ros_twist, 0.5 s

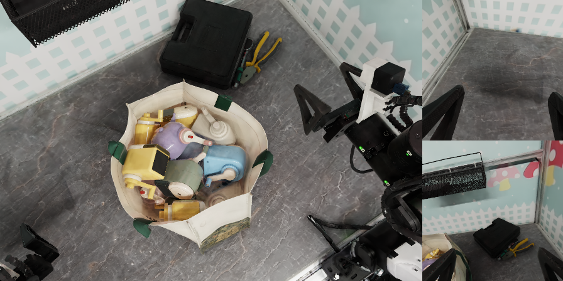R 306 -313 319, 100 -2 -3, -2 -99 -14, 95. L 388 307 164, 93 17 -34, 18 -98 0, 94. Camera 160 1 820, 29 -18 -94, -53 -85 0

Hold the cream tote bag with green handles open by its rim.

right_twist: {linear: {x: 0.007, y: 0.080, z: 0.006}, angular: {x: -0.20, y: 0.32, z: 0.27}}
right_gripper: {position: 0.095}
left_twist: {linear: {x: -0.028, y: -0.082, z: 0.108}, angular: {x: -0.15, y: 0.33, z: -0.13}}
left_gripper: {position: 0.094}
